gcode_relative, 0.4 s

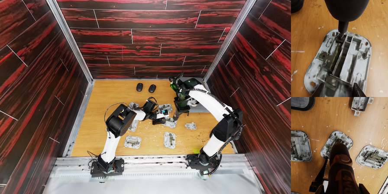R 271 -169 183, -3 -2 -100, -99 -14 3, 43. L 284 -92 17, -9 -81 -58, -100 10 2, 32. Camera -109 90 862, 60 -5 -80, -7 -100 1

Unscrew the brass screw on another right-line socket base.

T1 G91 G1 X-1.0 Y-0.1 Z-5.7 A-0.3 B0.7 C2.4 S0.0
T2 G91 G1 X0.0 Y0.0 Z0.0 A0.0 B0.0 C0.0 S31.8
